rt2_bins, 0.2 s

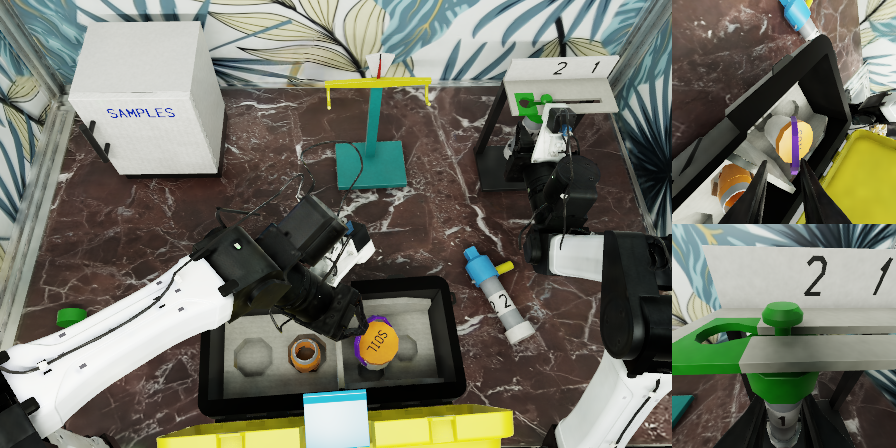R 531 -334 139, 100 -1 -10, -1 -100 1, 32. L 196 -25 151, -11 -56 -82, -48 -69 53, 33. Camera -3 -2 843, 45 0 -89, -1 -100 0

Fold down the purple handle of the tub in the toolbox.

0 129 118 128 128 128 123 213 137 134 143 129 129 129 164
